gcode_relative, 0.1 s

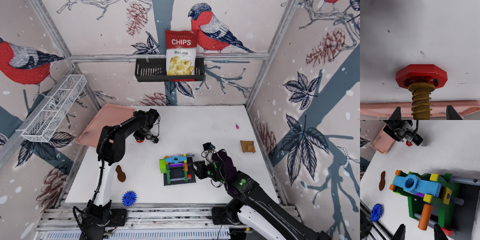R 186 -119 184, 53 66 -53, 38 -74 -55, 26. L 449 208 47, 20 48 -85, -92 38 0, 46. Camera -127 -58 881, 64 0 -77, -1 -100 -1

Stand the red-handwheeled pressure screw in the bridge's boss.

T1 G91 G1 X0.0 Y0.0 Z0.0 A-0.1 B0.1 C0.0 S26.3
T2 G91 G1 X-0.2 Y0.4 Z0.0 A0.0 B0.0 C0.0 S46.5
